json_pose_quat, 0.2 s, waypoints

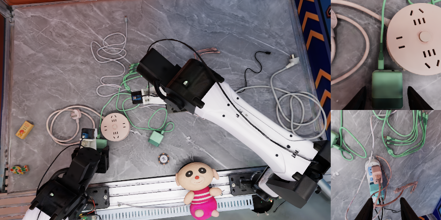R 297 -40 177, 25 0 -97, 97 5 25, 39. L 163 232 26, 52 -9 -85, -16 -99 1, 59. Camera 139 5 768, 18 -2 -98, -9 -100 0
{"right": {"position": [0.297, -0.040, 0.177], "rotation": [0.091, 0.683, 0.720, 0.085], "gripper": 0.039}, "left": {"position": [0.163, 0.232, 0.026], "rotation": [0.025, 0.958, -0.075, 0.275], "gripper": 0.059}}

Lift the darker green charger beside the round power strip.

{"right": {"gripper": 0.038}, "left": {"position": [0.163, 0.230, 0.023], "rotation": [0.028, 0.959, -0.080, 0.272], "gripper": 0.060}}
